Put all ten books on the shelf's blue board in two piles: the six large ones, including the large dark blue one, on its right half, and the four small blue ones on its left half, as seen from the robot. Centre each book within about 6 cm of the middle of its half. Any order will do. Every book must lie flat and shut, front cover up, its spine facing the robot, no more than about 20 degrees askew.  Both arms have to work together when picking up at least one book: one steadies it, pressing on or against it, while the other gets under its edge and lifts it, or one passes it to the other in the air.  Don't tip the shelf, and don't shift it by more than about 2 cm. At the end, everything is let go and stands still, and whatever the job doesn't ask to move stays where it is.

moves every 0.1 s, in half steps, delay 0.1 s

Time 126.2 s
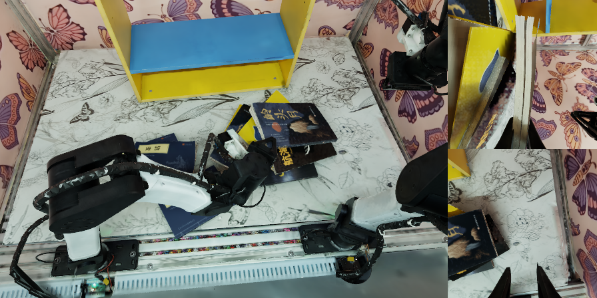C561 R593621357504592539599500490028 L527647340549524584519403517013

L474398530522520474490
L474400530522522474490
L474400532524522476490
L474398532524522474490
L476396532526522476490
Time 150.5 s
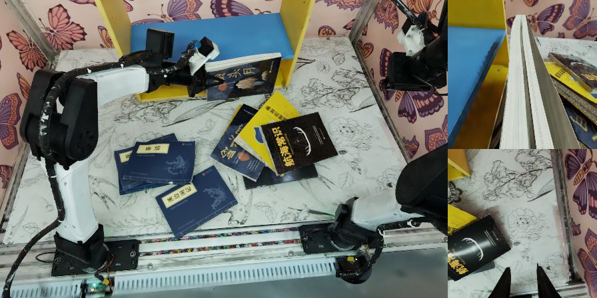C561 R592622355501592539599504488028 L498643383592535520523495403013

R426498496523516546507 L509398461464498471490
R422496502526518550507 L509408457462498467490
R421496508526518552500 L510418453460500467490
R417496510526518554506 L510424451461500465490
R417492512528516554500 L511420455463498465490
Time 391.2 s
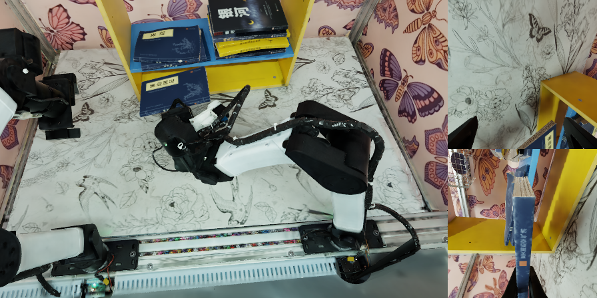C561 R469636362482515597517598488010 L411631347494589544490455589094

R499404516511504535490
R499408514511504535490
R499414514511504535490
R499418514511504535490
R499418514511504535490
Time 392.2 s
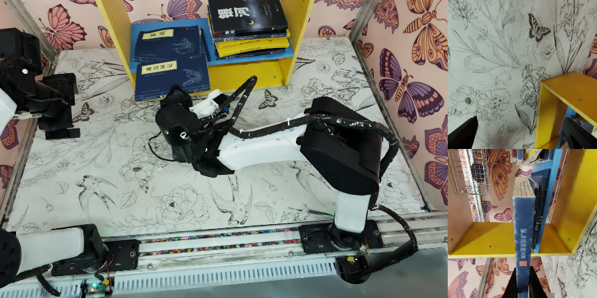C561 R469625364482509598506599492010 L411631347494589544490455589094

R496498500502500506490
R498504500
R498506500
R498508500
R498510500
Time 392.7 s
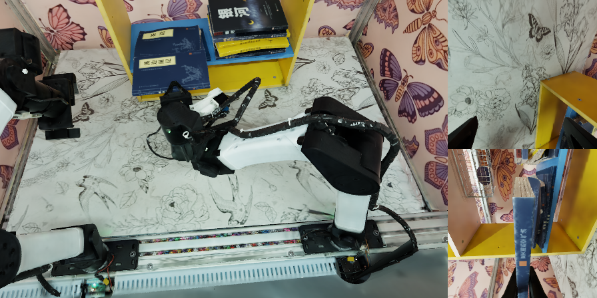C561 R469622364482507598501600493010 L411631347494589544490455589094

R498510500
R498510500
R498510500
R498510500
R498508500
R494510530
R490510559
R489508563498500498490
R487508571
R481506571496496496490
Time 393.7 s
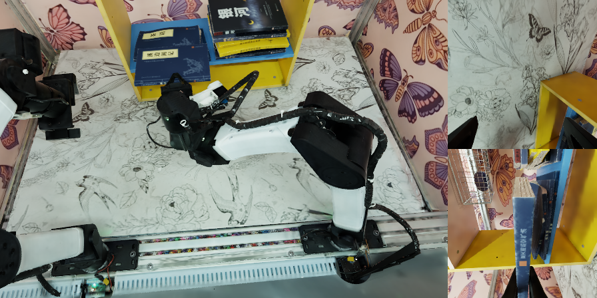C561 R470623374487507599499600493010 L411631347493589544490455589094

R476506558496494496490
R475512564494492494490
R477514570494492494490
R477512562496492494490
R477514566496492494490
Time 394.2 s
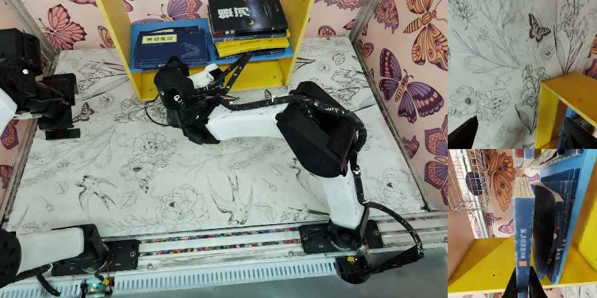C561 R467622387487507599499600493010 L411631347493589544490455589094

R473514568496492494490
R471508562496492496490
R473514568496492494490
R475518568494492494490
R476518552496492494490
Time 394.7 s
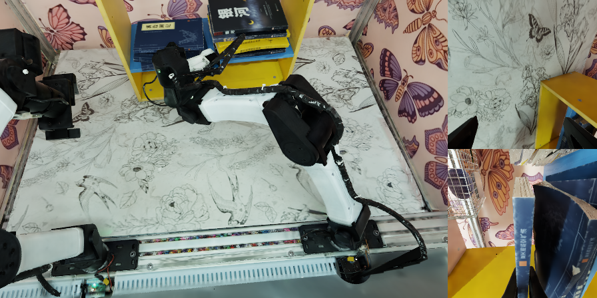C561 R464623401487508599499600492010 L411631347493589544490455589094

R483536537492492493490
R486546525490492493490
R485540517492492495490
R485522511492492497514
R491504507492494497513
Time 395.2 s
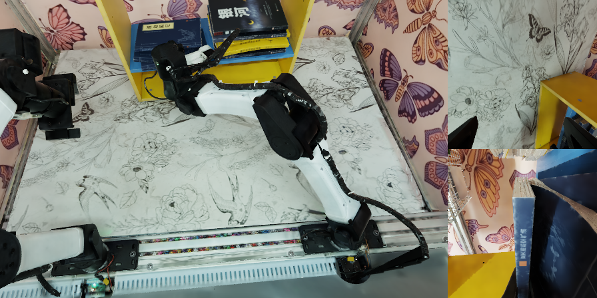C561 R462629408487511598501599489011 L411631347493589544490455589094

R492498503484494495527
R496504498477494490516
R496506500471494490514
R498512502467494487506
R500510496463496489500
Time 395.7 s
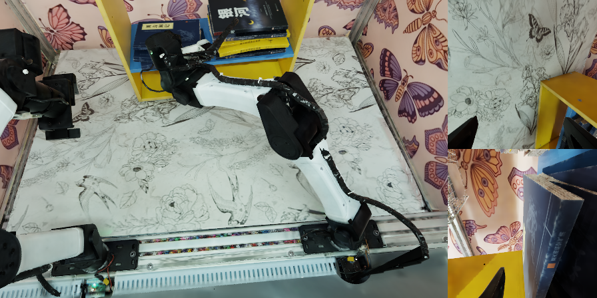C561 R460626409486518597501598482041 L411631347493589544490455589094

R505520486457496487500
R505542482459496485500
R506560476459496483500
R508568475461496483500
R508562477467496485500
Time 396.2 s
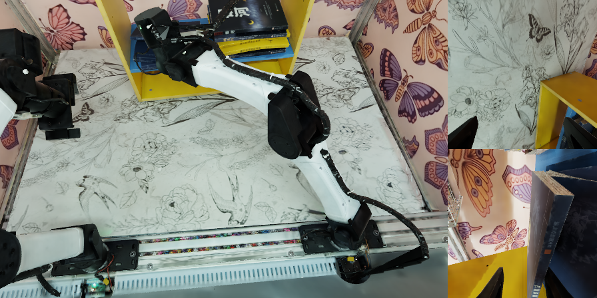C561 R460621408485534593503594466043 L411631347493589544490455589094

R507548481475496488500
R505538486483498491500
R503532490488498493500
R500528494490498493500
R500528496492498493500
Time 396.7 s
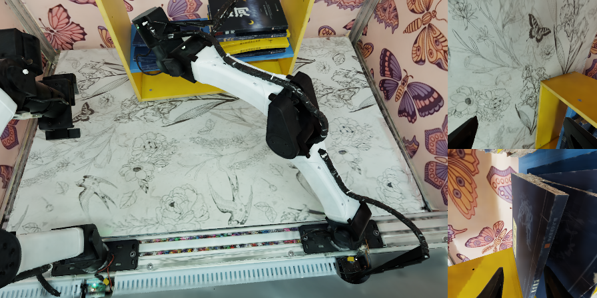C561 R461625406486543589506590457043 L411631347493589544490455589094

R500524496492498495500
R498514498
R498504498
hold
hold
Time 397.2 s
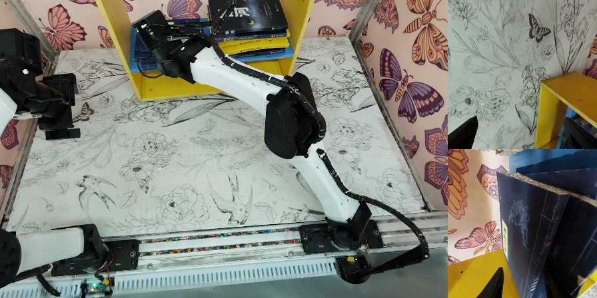C561 R461629406486547587509588454043 L411631347493589544490455589094

hold
R500498494492496497500
R501498486482494497500
R506498470482494497500
R513508459482496495500
R518524447492496493500
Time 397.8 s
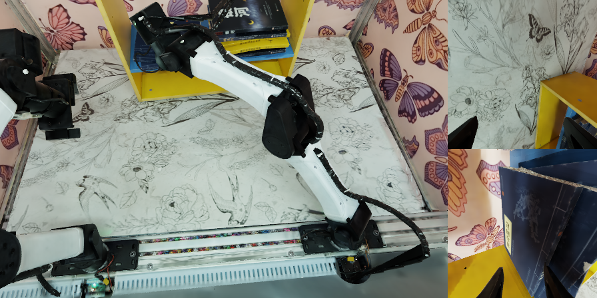C561 R461629404485552584510585449043 L411631347493589544490455589094

R522506444504498498500
R532500424508492497517
R536496418510488495517
R544494415513486493509
R528464448516490501500
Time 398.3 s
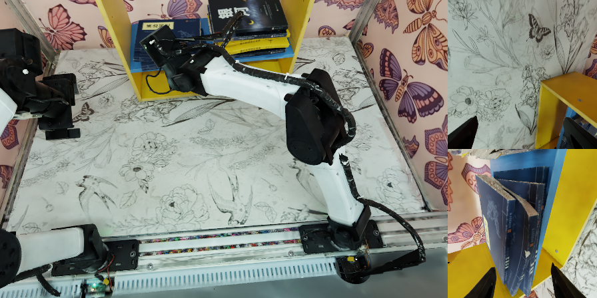C561 R467635392484554583516584448059 L411631347493589544490455589094

R535438461519490509508
R547436463519490509508
R568456451514490503505
R574458455512490505500
R575460463512488505500
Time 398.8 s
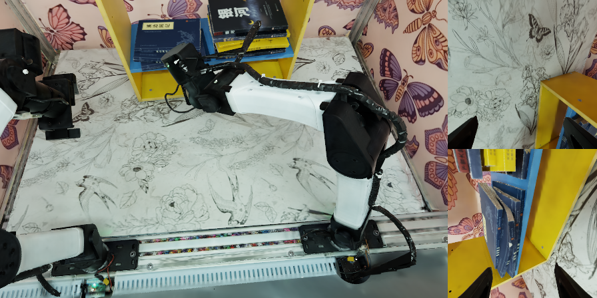C561 R478632381478550584520586453067 L411631347493589544490455589094

R575468467510490503500
R558472480510492503500
R546476481508492503507
R540482481508492503507
R542486481506492500500
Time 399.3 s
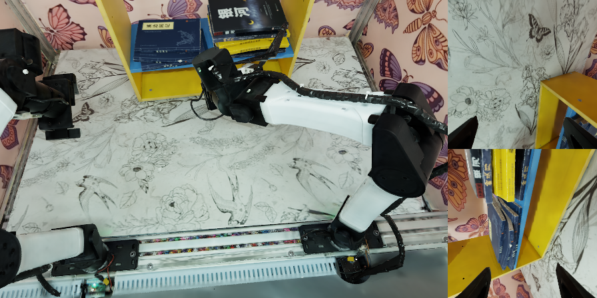C561 R489629376475548584521587456072 L411631347493589544490455589094

R539484483506494500500
R531482486506494502500
R527486488506494502500
R525488488506496500500
R525488490506496500500
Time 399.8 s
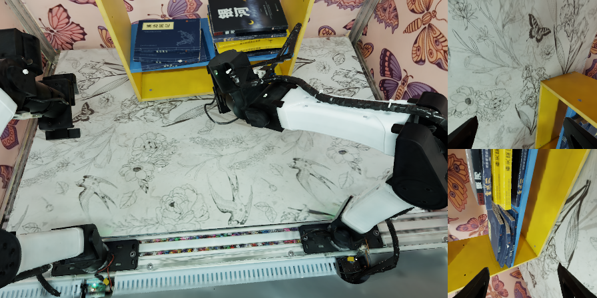C561 R495629374473548583522587456074 L411631347493589544490455589094

R523486490506496502500
R525488490506496502500
R519488491506496502500
R513488493506498502500
R508488495506498502500
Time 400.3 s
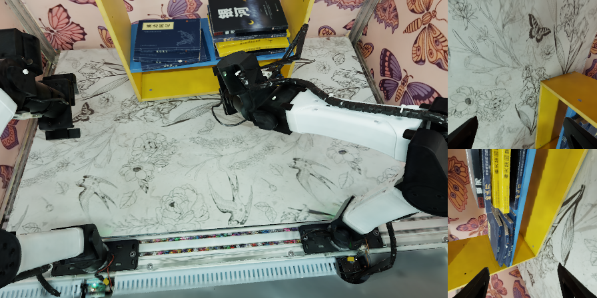C561 R498629373472548583523587457074 L411631347493589544490455589094

R508490495
R508490495
R508490495
R506488496
R504490500
R502496500
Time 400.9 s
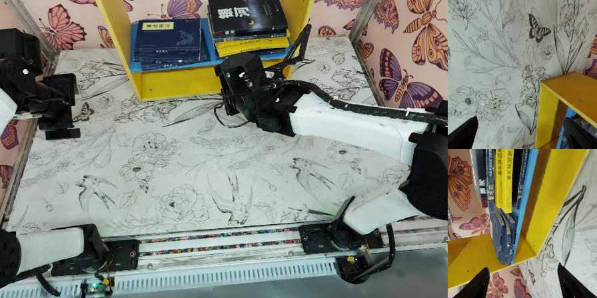C561 R498627372471546584522588459074 L411631347493589544490455589094

hold
hold
hold
hold
hold
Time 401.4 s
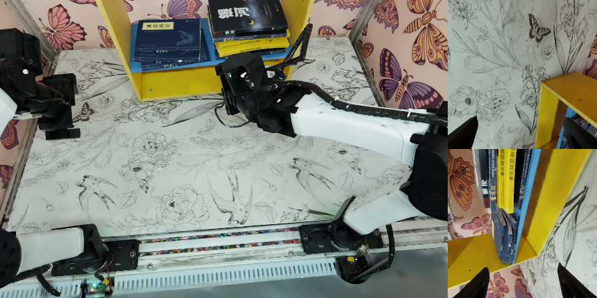C561 R499627372471546584522589459074 L411631347493589544490455589094

hold
hold
hold
hold
hold
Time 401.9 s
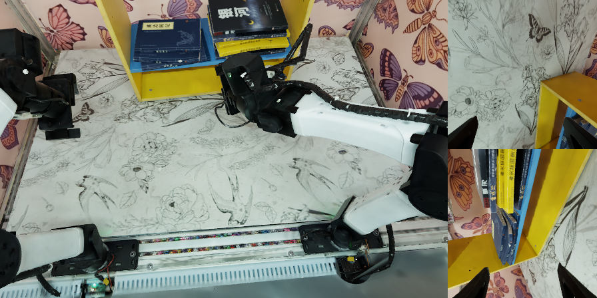C561 R499627372471546584522589459074 L411631347493589544490455589094

hold
hold
hold
hold
hold
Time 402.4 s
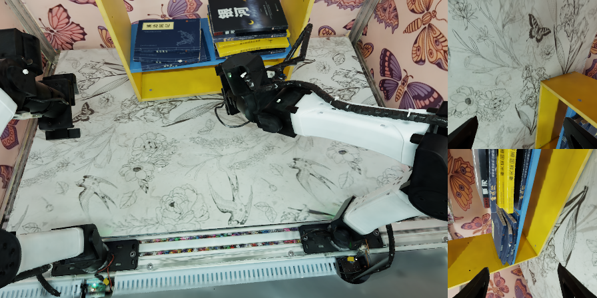C561 R499627372471546584522589459074 L411631347493589544490455589094

done
